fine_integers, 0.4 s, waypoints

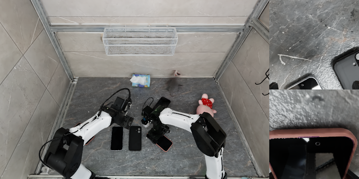R 250 -63 14, -7 -8 -99, 72 -69 0, 75. L 324 141 85, 36 -18 -91, -46 -89 0, 90. Camera -108 68 899, 63 1 -77, 1 -100 0
24981,-6302,1353,28444,12209,-1519,7460,32371,14057,8471,28993,-7009,6196,9010

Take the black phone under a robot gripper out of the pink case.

27474,-5771,4853,29819,9163,-823,5668,32322,14102,8432,28992,-6970,6175,9140
